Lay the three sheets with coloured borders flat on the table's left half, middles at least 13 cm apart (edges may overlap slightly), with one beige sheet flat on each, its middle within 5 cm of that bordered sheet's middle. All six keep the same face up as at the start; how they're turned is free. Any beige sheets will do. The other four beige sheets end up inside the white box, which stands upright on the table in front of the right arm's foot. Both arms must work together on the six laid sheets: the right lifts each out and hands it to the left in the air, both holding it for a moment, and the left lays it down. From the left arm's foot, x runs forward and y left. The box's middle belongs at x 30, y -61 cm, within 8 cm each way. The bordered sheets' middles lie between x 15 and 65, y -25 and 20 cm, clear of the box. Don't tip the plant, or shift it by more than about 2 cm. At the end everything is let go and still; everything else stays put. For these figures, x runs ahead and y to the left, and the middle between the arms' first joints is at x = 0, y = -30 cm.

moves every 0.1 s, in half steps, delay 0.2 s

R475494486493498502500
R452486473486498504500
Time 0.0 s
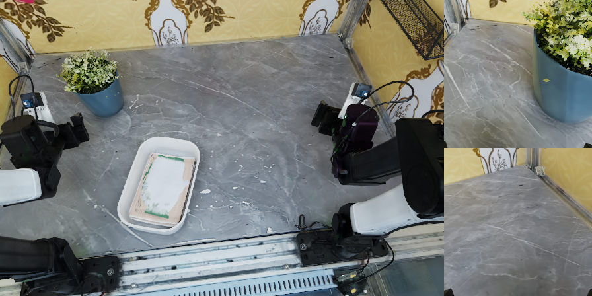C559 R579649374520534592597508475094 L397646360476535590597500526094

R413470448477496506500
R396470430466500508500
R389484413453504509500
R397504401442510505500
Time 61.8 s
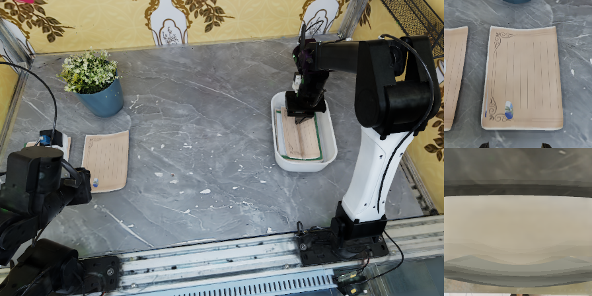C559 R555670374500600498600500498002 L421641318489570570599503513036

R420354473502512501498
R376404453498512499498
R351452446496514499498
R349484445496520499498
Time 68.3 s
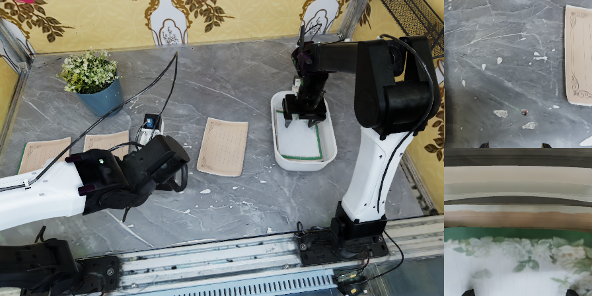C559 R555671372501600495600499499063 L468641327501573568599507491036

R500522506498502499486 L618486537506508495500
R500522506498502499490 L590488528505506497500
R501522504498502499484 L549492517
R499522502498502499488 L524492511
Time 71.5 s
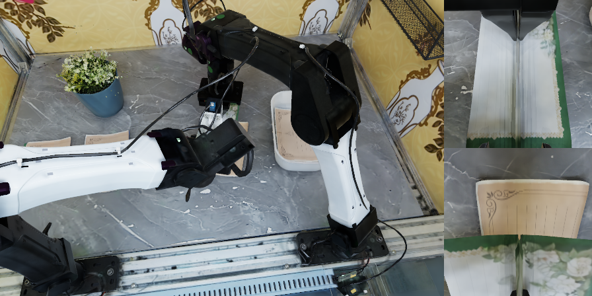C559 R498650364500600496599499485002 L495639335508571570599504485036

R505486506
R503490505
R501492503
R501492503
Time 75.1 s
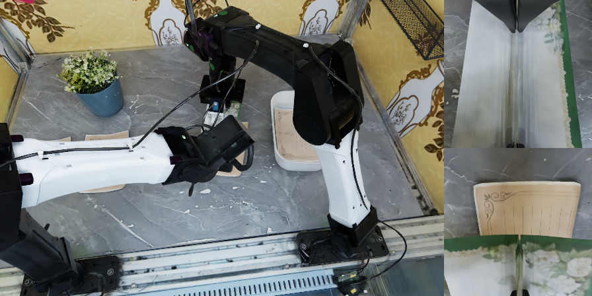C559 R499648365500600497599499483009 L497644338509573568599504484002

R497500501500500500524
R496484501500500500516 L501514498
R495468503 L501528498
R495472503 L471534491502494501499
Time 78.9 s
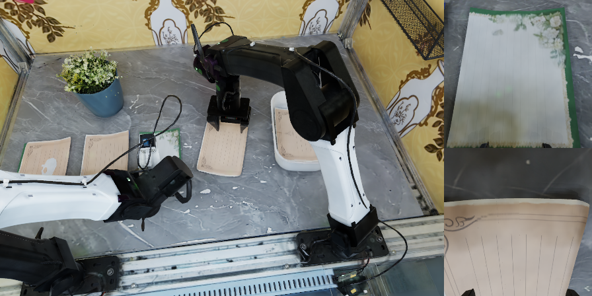C559 R505668364505599491598493484064 L461659330490570571599501513036

R491530514510498509500 L477458459489498515500
R495522511505498506500 L477488472491498514500
R496522507503498503492 L484496485495500509500
R499522504502498501492 L497492491
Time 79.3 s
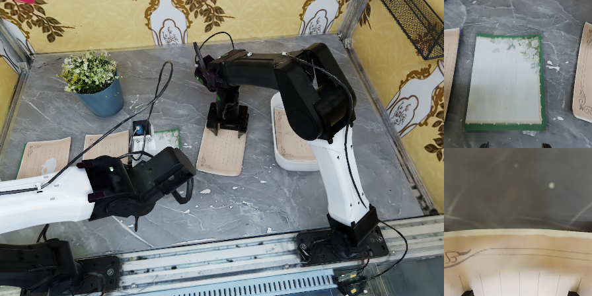C559 R503674365502600495599498484064 L462643325490570571599501512036

R502522501500498500485 L504488495
R505522497498498499489 L508488496
R505522497499498497483 L507488498
R506522495497500497489 L508488502
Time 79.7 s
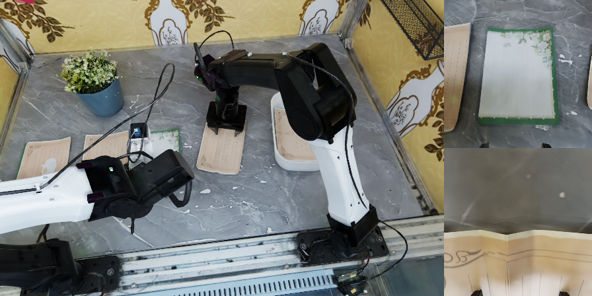C559 R502674367500600497599500484049 L460644324487571569599505513036

R506522495496500499481 L506492502
R506522495496500499486 L506494502
R506524494496500499470
R507524492495500496477
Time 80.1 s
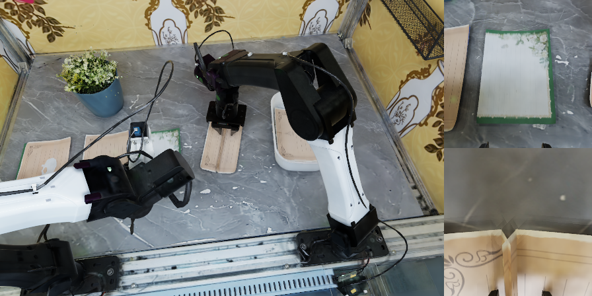C559 R502674367500600498599500484026 L461643324488570570599504512036

R507524492495500496493
R509524490495500496500
R509492490495500496500 L524496510500504500500
R509458490495500496500 L547490517500510500500
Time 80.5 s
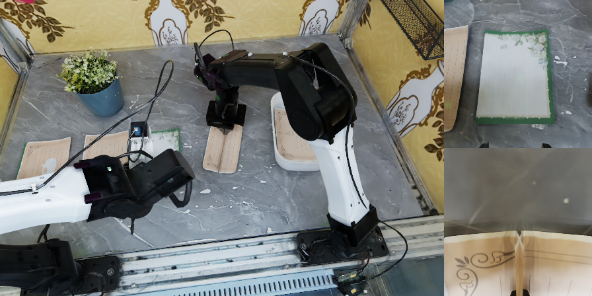C559 R502674367499600499599501484002 L461642324489570570599504512036

R502400486495500496498 L591484530499522502500
R494344486 L624486538499530502500
R483332486 L645490545497536501500
R484344476 L652498543496540501500
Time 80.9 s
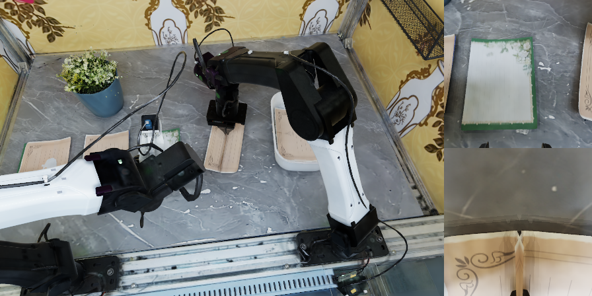C559 R502670367501600496599498484002 L469639327492569572600504508036

R498392466 L626506533494536500500
R505432470 L604512524494532500500
R511454478 L564514509494524500500
R506458487 L539514502496516499500
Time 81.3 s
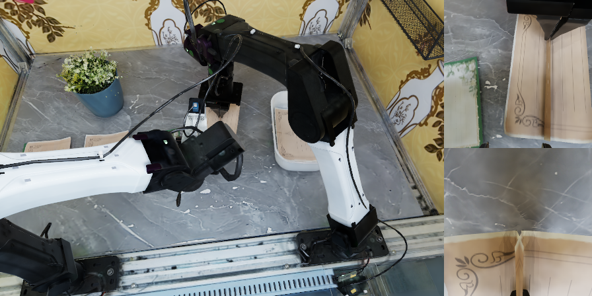C559 R499653367501600497599499486002 L489637334502569572600505493036

R502458494503504503498 L522516496496512499500
R499458497505504506498 L518516497494510498500
R498460499506502506498 L516516496494508498500
R496466501506502506498 L514518496494508498500
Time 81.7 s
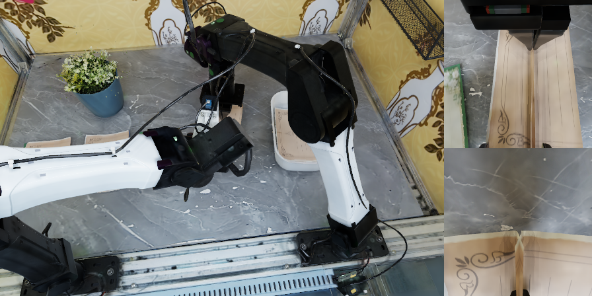C559 R500653364503600494599496485002 L494637335505569572599505488036

R496480501 L511516497496506499500
R497496501 L506516500
R498508499 L501514498
R499510497 L496512499
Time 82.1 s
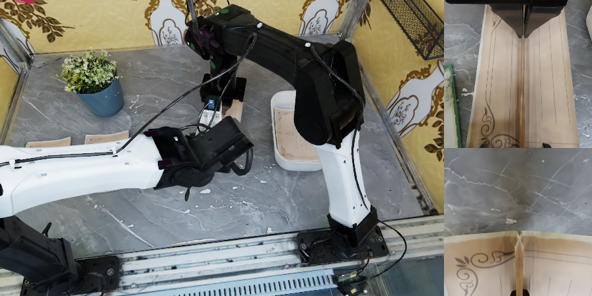C559 R500647365500600497599500483002 L496637335509570571599503485036

R499508497 L494508498
R499508497 L496504501
R499508497
R500508500
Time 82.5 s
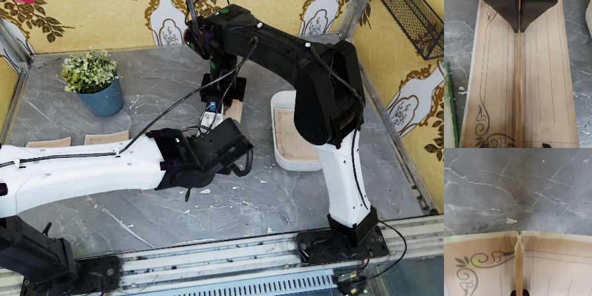C559 R500647365500600498599500483002 L496639335509571570599503484036

R500508500
R500508500
R501508498
R501508498
R501508498
R500504500
R500504500
hold
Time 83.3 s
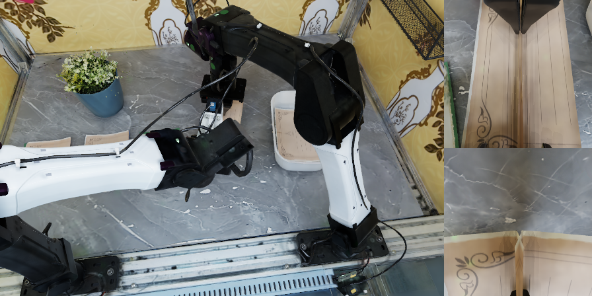C559 R500647364500600497599499483002 L496639335509571570599503484036

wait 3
L498520512497498503500
L501540523492500504500
L502538521494500505500
L501520517
L504500508499502496486
L505498504499502496486
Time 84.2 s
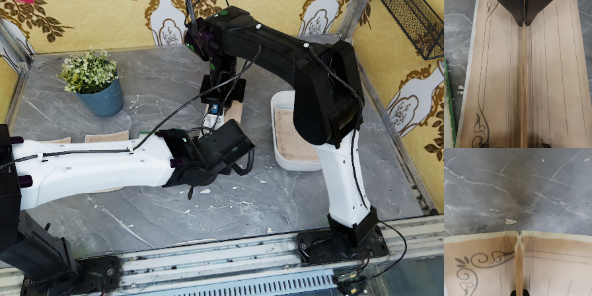C559 R500648365500600497599499483002 L496644337506572569599506485036

L503498503497502497481
L501498503497502497489
L501498504499500497483
L499496502498500499488
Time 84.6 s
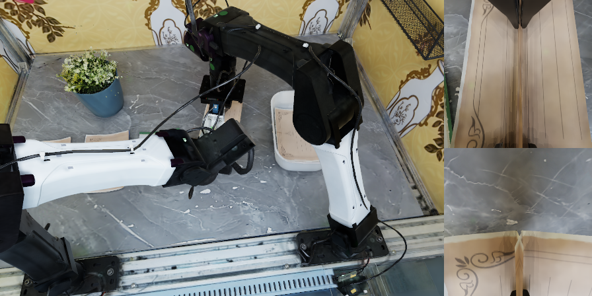C559 R499648365500600497599499483002 L496644337507572569599506484015

R503498499 L497496501
R503498499
R503498499
R503498499
hold
R503498499
R504498499499498497540
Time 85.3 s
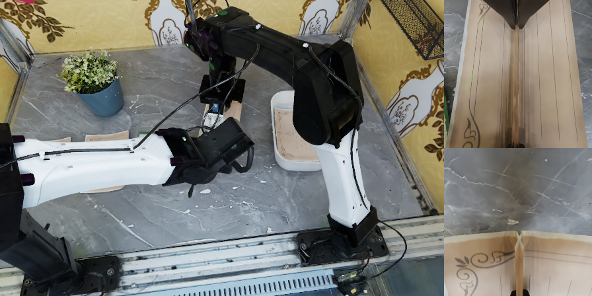C559 R499648365500600497599500483002 L496644337508573568599505483003

R504496499501498498540
R501496503501500498540
R498496506502500501523 L509496499
R498482508504500501515 L511510499
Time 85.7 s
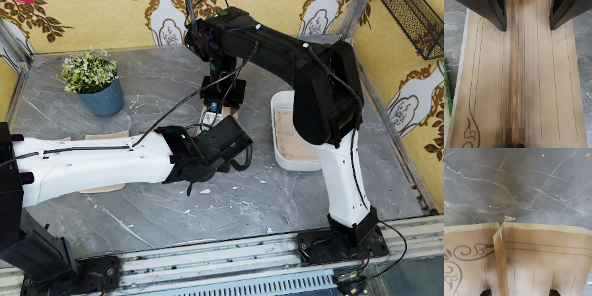C559 R500648364501600495599499484045 L495645338506574567599506484003

R496466507504500501505 L511526499
R521468506 L478532495503494497499
R549478505 L443542487503486499499
R591486497 L388546476504474499499
